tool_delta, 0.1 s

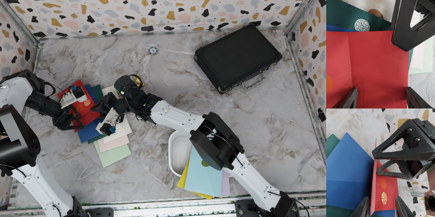R -242 767 297, -91 40 -8, -40 -84 36, 34. L -309 788 272, 61 77 -16, 44 -50 -74, 62. Camera 828, 0 93 38, 100 0 0

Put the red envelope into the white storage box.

R499496517502500502499 L480495522493495497498
